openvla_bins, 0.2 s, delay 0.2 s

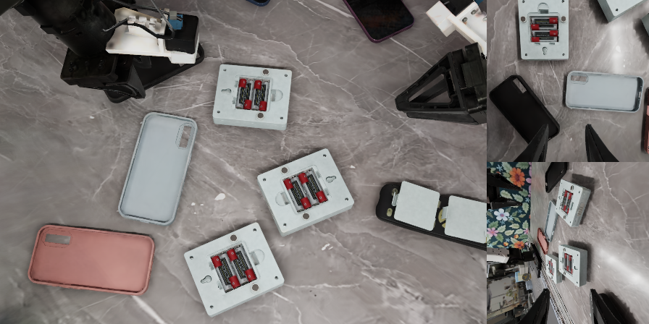R 196 -66 672, -84 24 49, 53 12 84, 39. L -125 -102 690, 37 37 85, -13 93 -35, 40. Camera 723, -3 -35 -94

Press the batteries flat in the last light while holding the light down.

done
